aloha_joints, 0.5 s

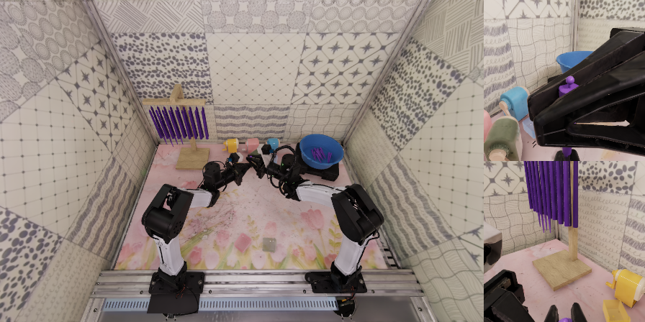R joints 29 106 61 44 -28 0, 427 24 234, 55 83 -1, 83 -55 -1, 11. L joints -23 107 50 55 34 1, 420 27 191, 55 -84 -2, -84 -55 1, 4. Camera -119 61 881, 63 0 -77, 0 -100 0
[-0.408, 1.870, 0.880, 0.954, 0.592, 0.026, 0.04, 0.512, 1.848, 1.067, 0.774, -0.480, -0.008, 0.12]

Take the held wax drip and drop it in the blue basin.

[-0.402, 1.860, 0.867, 0.958, 0.597, 0.026, 0.24, 0.503, 1.845, 1.069, 0.761, -0.491, -0.015, 0.00]
